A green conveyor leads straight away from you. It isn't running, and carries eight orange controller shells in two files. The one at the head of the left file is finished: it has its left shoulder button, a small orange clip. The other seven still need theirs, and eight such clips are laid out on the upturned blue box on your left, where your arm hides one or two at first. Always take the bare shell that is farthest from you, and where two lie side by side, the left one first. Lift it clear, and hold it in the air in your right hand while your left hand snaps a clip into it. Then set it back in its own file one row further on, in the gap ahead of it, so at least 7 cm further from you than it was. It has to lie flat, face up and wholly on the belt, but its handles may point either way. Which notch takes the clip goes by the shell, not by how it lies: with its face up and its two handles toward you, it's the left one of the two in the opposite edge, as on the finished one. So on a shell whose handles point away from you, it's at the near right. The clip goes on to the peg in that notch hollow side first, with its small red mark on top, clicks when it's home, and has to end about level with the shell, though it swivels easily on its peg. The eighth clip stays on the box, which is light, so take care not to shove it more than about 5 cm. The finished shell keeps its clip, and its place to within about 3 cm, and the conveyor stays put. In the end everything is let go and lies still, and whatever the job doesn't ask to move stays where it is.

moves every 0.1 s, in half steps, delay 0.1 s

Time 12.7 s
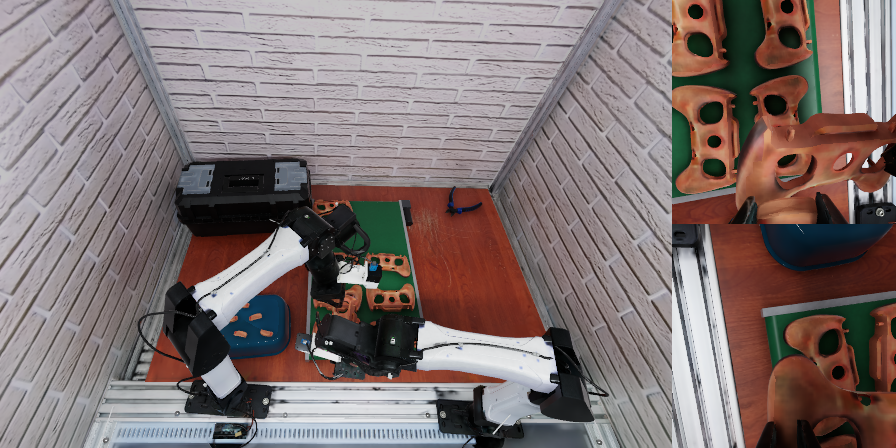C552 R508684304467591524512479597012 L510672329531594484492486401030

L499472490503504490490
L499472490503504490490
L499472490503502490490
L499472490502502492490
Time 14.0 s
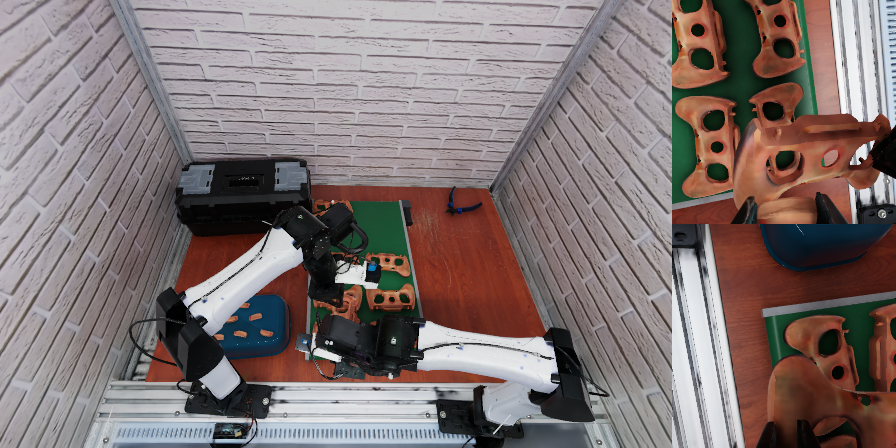C552 R508683304467591524512479597012 L511668327535592485489488401030

L539494493503500502490
L555498491505498503490
L565514497504494505490
L563530503502492504490
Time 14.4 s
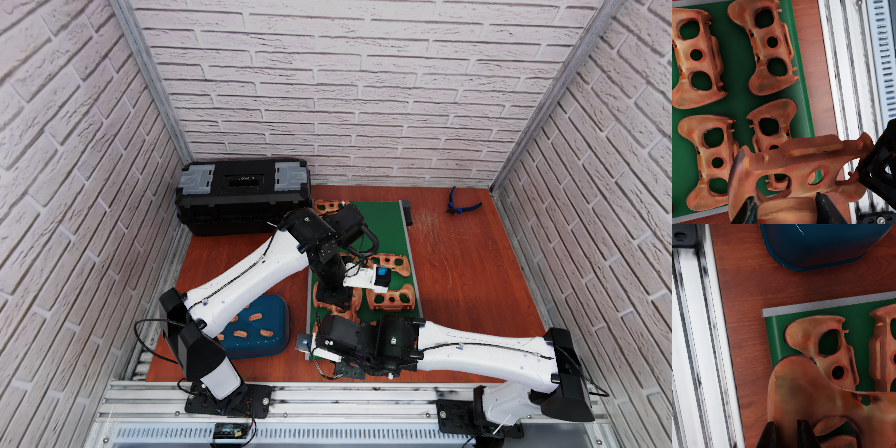C552 R508683304467591524512479597012 L518665323536592485484490402030

L552544515502490501490
L541548520503490495490
L524544522501490494490
L515538518501492494490
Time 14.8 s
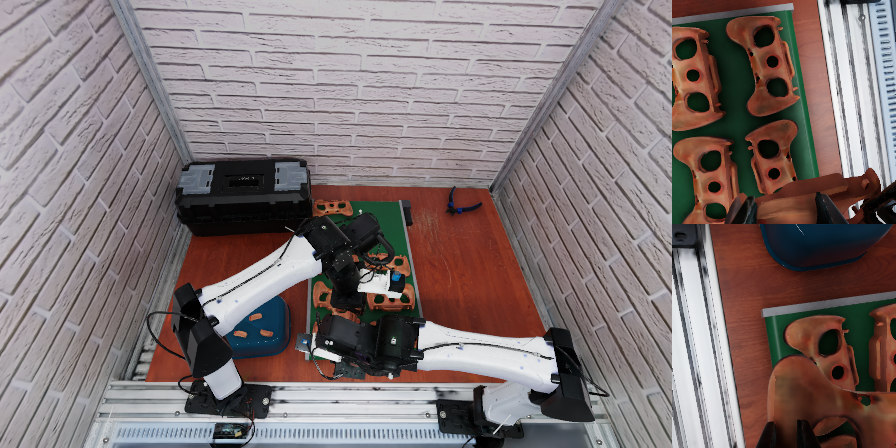C552 R508683304467591524512479597012 L523671323537592485486490401030

L511518516502494492490
L509508512501496494490
L508500510501496494490
L505500508502496497490
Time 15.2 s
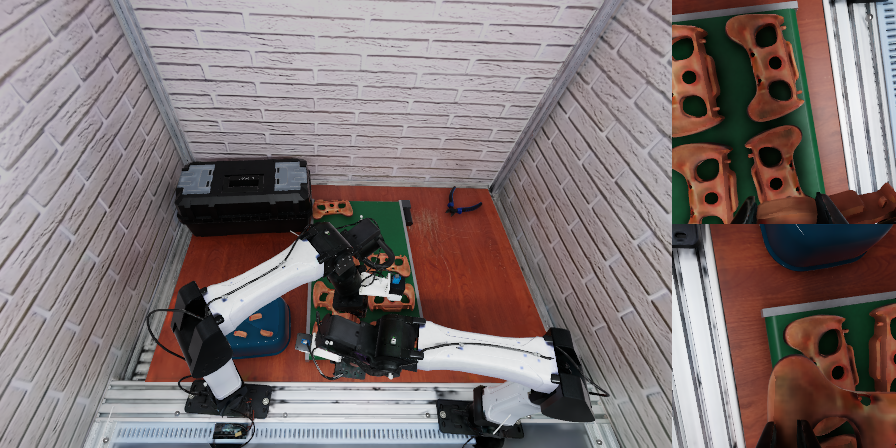C552 R508683304467591524512479597012 L524673324538591485486490401030

L504502509502496497490
L504502509
L502502508
L499502506
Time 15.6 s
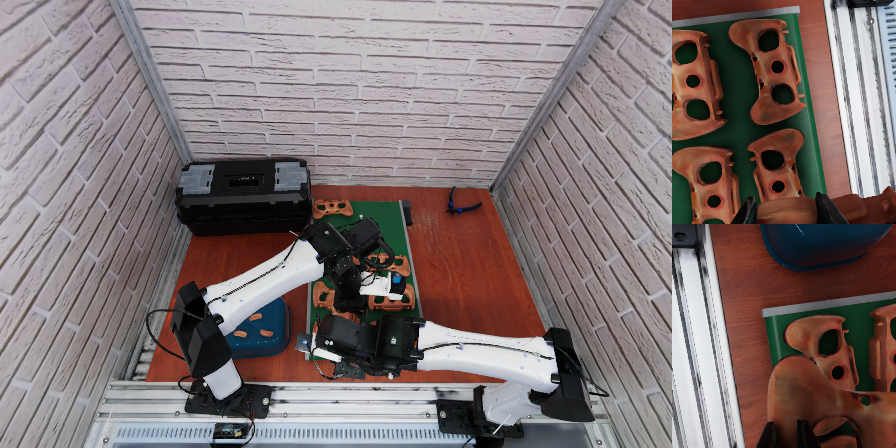C552 R508683304467591524512479597012 L525673324540591486487491401030

L498502503
hold
hold
hold
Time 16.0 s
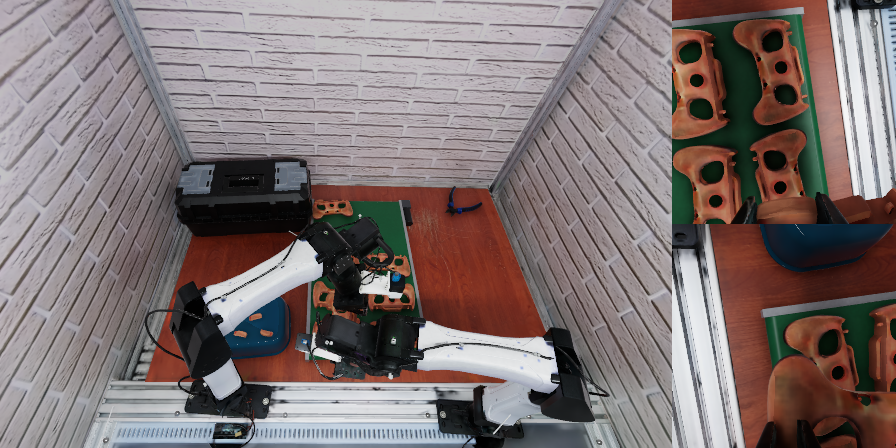C552 R508683304467591524512479597012 L525673325540591487488491401030

L497502501501498503490
L495504501
L487508502502498508490
L482510503504498512490
L475510506505498515490
L469512505506498518490
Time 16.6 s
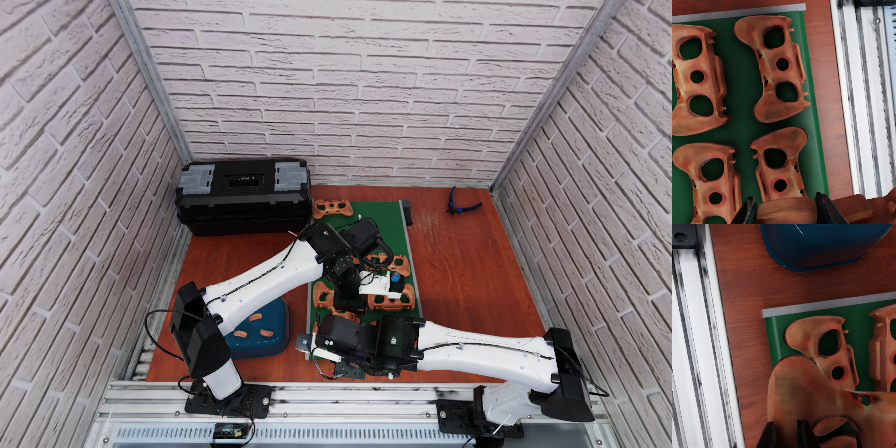C552 R508683304467591524512479597012 L524674325538592488489492401030

L467512504505500519490
L466514503505500519490
R511502505500504496490 L456518499503500523490
R524504507502508492490 L448522497499498528490
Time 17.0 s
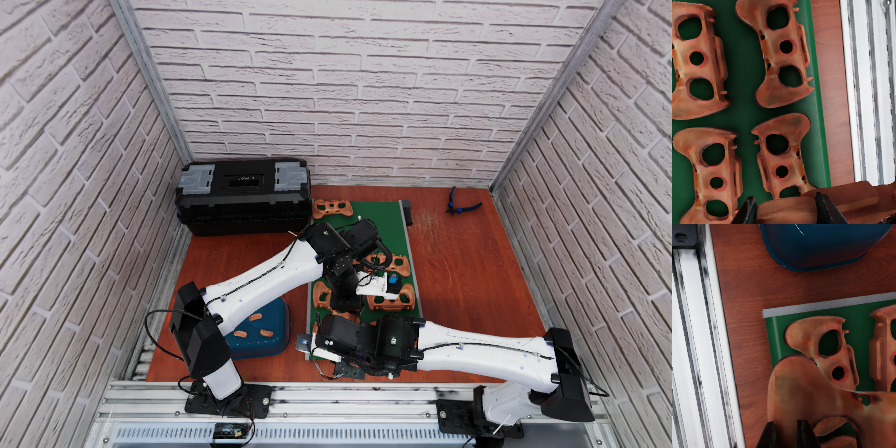C552 R508683304466591524512479597012 L521675326534594490490492401030

R537504513503512488490 L434528493498498534490
R552504518503516483490 L418534488493498542490
R566504522506520478490 L400538484490496550490
R581504524507522474490 L387540478486496557490
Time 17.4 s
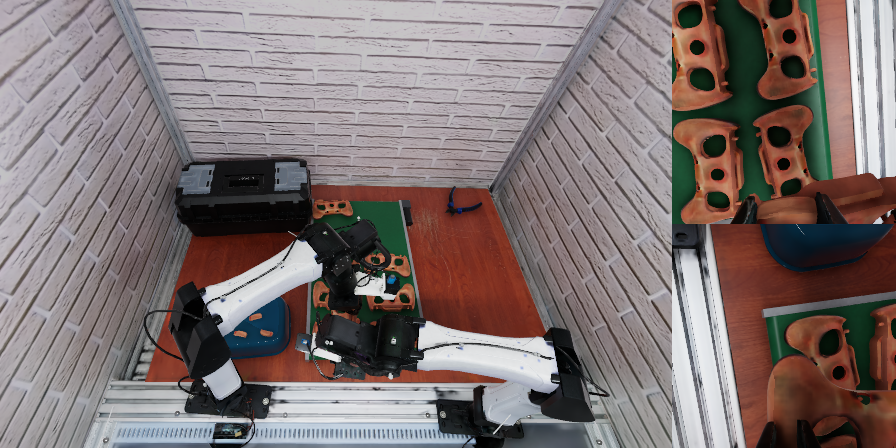C552 R508683304466591523512479597012 L519676326530595491492493401030

R577504523508522475490 L396536474486498554490
R574502524507522476490 L403534471488498551490
R574502524507522476490 L403534471486498550490
R574502524507522476490 L403534471486498550490
R574502524509522477490 L403534471486500550490
R574502524509522477490 L404534472486498550490
R576502525509522477490 L404534472486498550490
R574502524509522477490 L404534472486498550490
R574502524509522477490 L404534472486498550490
R574502524509522477490 L404534472486498550490
R564502522508520479490 L420528475493498542490
R554502519508516484490 L435524477498498534490
R545500515506514487490 L449520481505496526490
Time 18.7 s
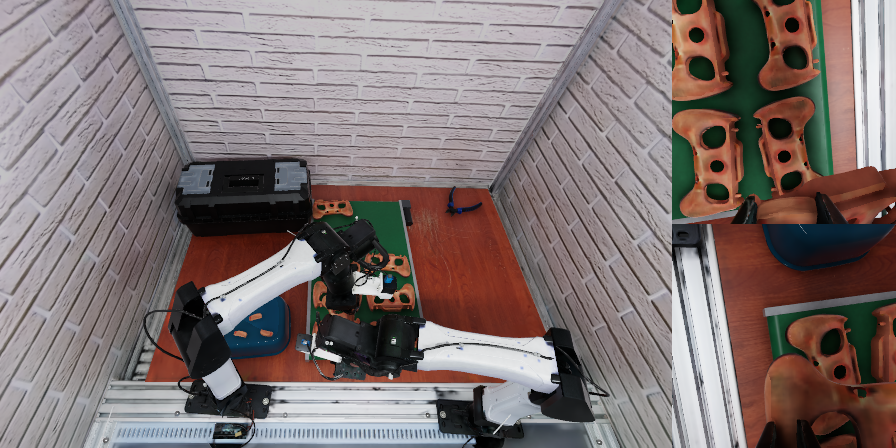C552 R508684304467591523511480597012 L518676326530595491493493401030

R534500514506510490490 L463514484510496518490
R526500511504508493490 L478510489513496510490
R516500508503506495490 L491506495514496504490
R510502503502502497490 L507502497516496496490
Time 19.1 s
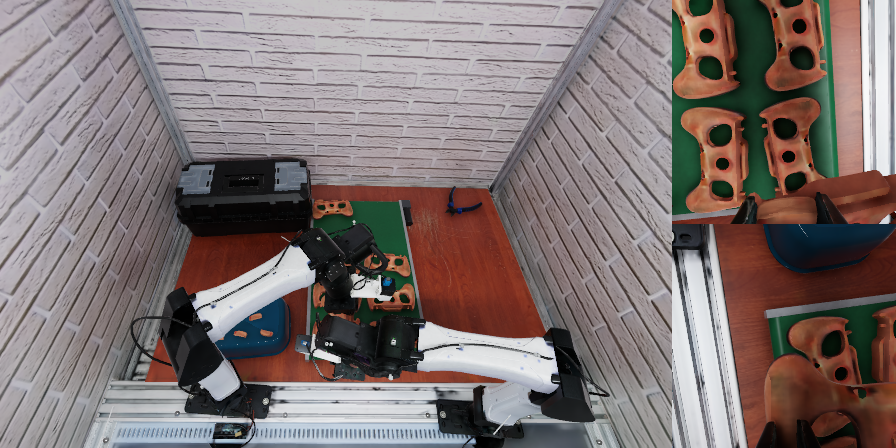C552 R508683304466591523511480597012 L517676326532595499495501400030

R501500503500500500490 L518498501518496490490
R501500505 L518498501514498492490
R501500505 L516498500509500496490
R501500505 L514498499
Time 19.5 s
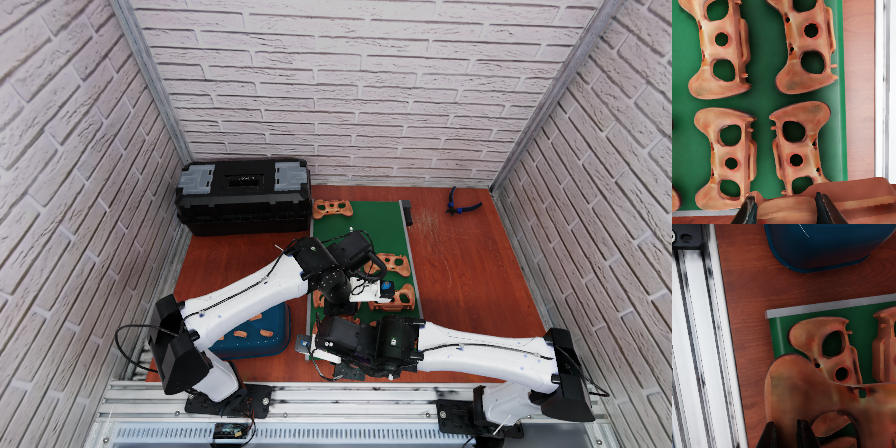C552 R508683304466591523511480597012 L518676326534594505497507400030

R501500505 L514498499
R501500505 L514498499
R501500505 L514498499
R500500504 L513498501
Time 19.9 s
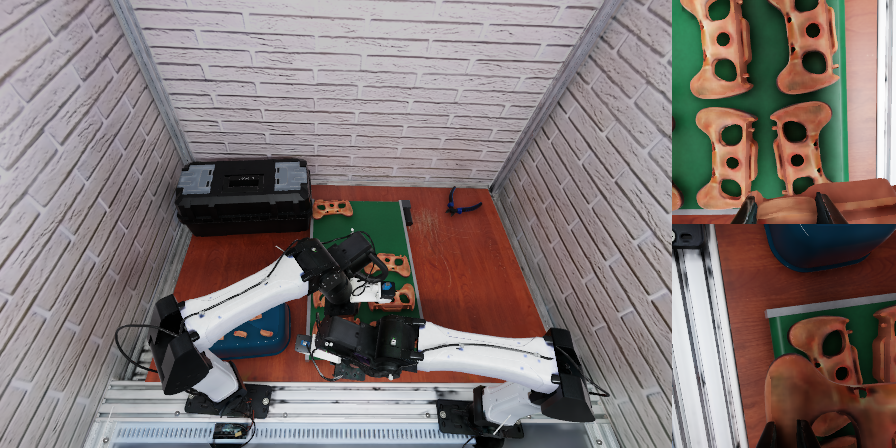C552 R508684303466591523511480597012 L518676326533594507497508400030

L511500502
L509500501
L507500500
L506500501
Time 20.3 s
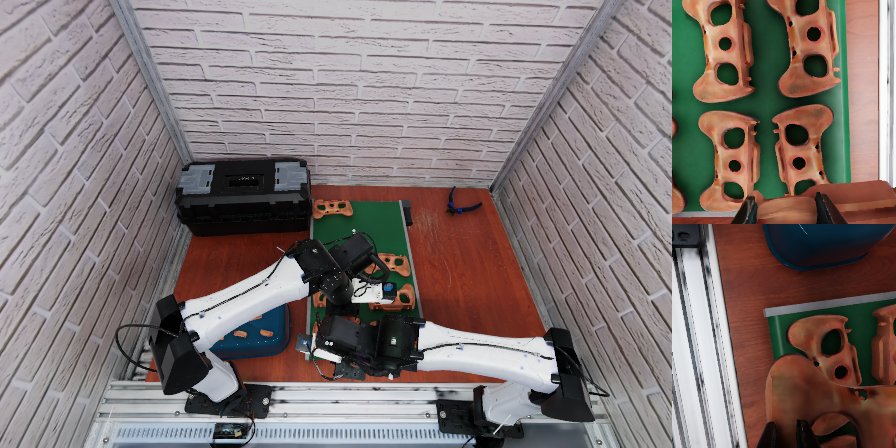C552 R508684304467591523512480597012 L519676326534594507497509400030

L504500500
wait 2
L503502499498500499514
L503502499498500499513
L503502499498500499511
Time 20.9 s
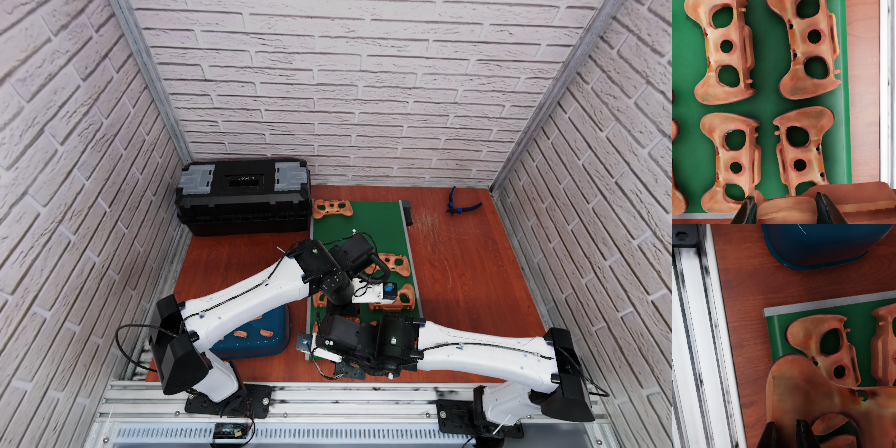C552 R508683304466591523512480597012 L520675326536593508496510401042

L494504499
R505504499 L488508500499498506500
R507504497 L487508499498498508500
R507504497 L487500499496498507500
R507504497 L489494498496498507500
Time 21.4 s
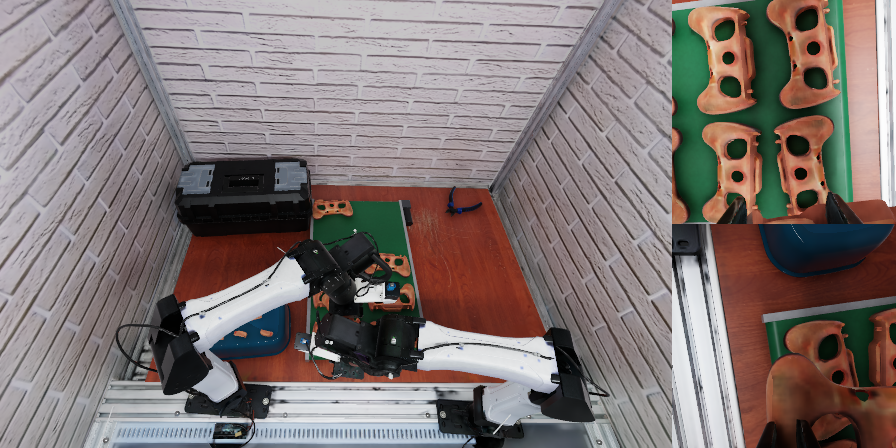C552 R507683304465591524512479597012 L521675326536593507496509400042

R507504500 L492472509495494504500
R507504500 L496452518495490501500
R505504499 L492436540492480502500
R504502498 L485432559490470505500
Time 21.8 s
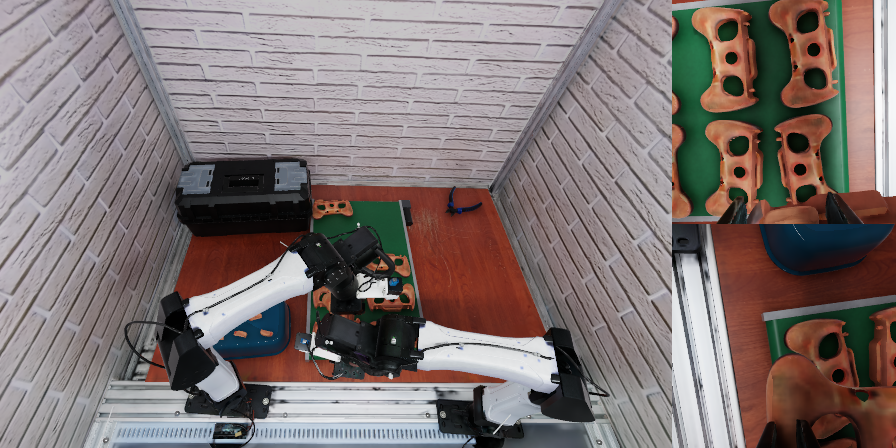C552 R508683304466591523512479597012 L522670328536593507498508400042

L467448562489458507500
L452466553488450509500
L423502519487444511500
L409522499489440510500
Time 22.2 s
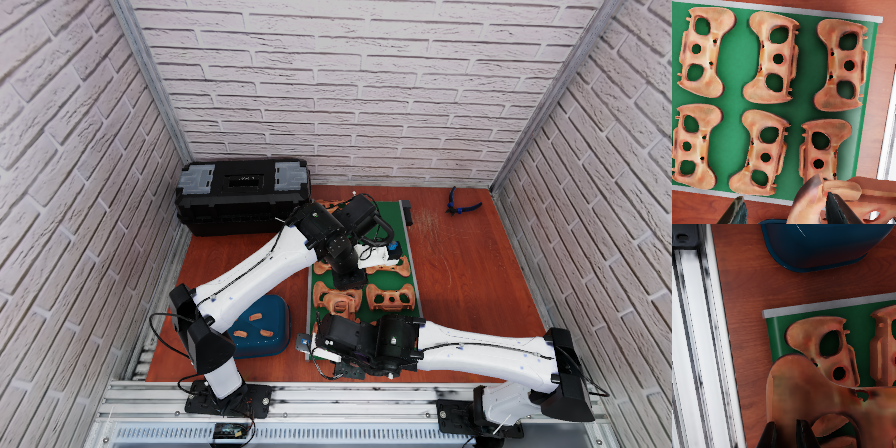C552 R508683304466591523512480597012 L519662339534593510522503402042

L391544471492438509500
L383542462498436503500
L384540460504434500500
L388544465505434499500
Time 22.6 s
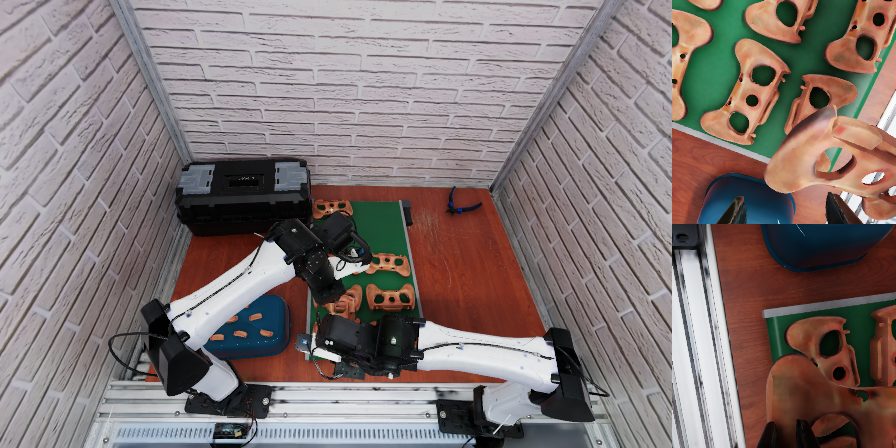C552 R508683304466591523512480597012 L503671331525596511545498411042

L391550467504434500500
L391554467504432500500
R503502511502504501490 L395556469503432502500
R504502524501506503490 L397558470503434502500
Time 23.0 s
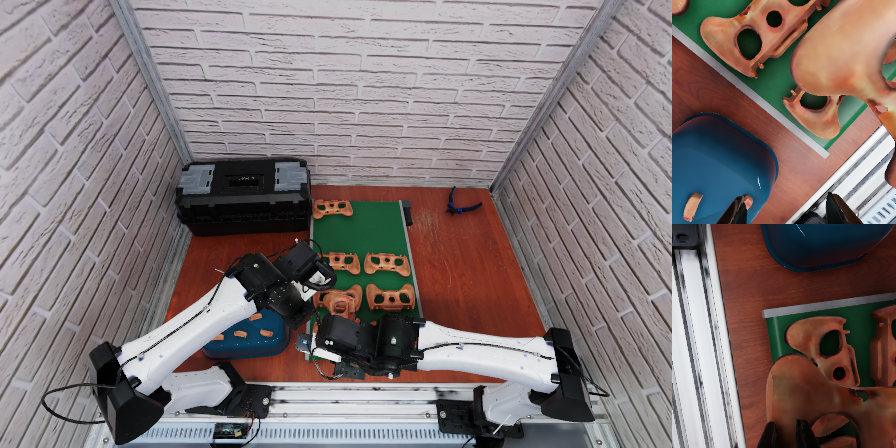C552 R508683304466591523512480597012 L484682321519597516573497432042

R512504554503516507490 L405562480502434504500
R514502581504524512490 L411566485502434504500
R516500608507530516490 L429562494504440505500
R514494623508534521490 L441556501504446505500
